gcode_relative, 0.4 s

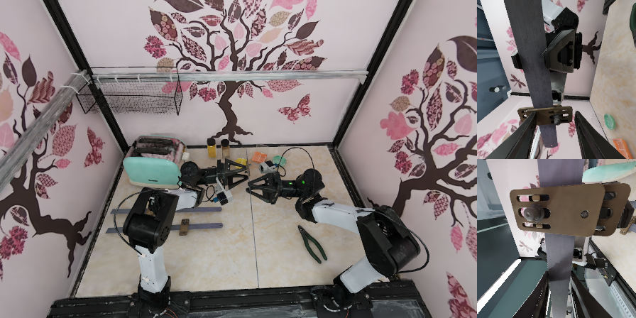R 272 -2 283, -1 99 11, -4 11 -99, 27. L 347 19 262, -1 -99 13, 3 -13 -99, 53. Camera -147 64 889, 67 -3 -74, -3 -100 2

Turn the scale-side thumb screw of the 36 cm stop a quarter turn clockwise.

T1 G91 G1 X-0.1 Y0.5 Z-0.5 A0.0 B0.0 C0.0 S0.0
T2 G91 G1 X-0.2 Y0.2 Z0.4 A0.1 B-0.1 C-0.2 S65.6
